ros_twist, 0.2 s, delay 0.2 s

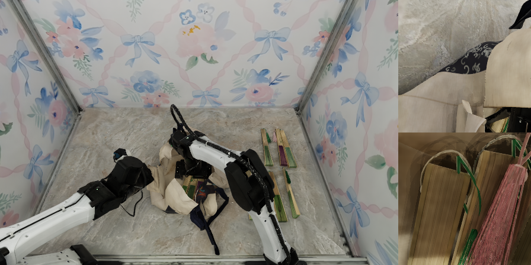R 332 -33 31, 4 -2 -100, -4 -100 2, 91. L 293 130 146, 73 -23 -64, 25 -79 56, 2. Camera -122 -52 876, 63 0 -77, 0 -100 0

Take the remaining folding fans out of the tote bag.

right_twist: {linear: {x: 0.001, y: 0.002, z: 0.003}, angular: {x: 0.00, y: 0.00, z: 0.00}}
right_gripper: {position: 0.092}
left_twist: {linear: {x: 0.000, y: 0.000, z: 0.000}, angular: {x: 0.00, y: 0.00, z: 0.00}}
left_gripper: {position: 0.000}
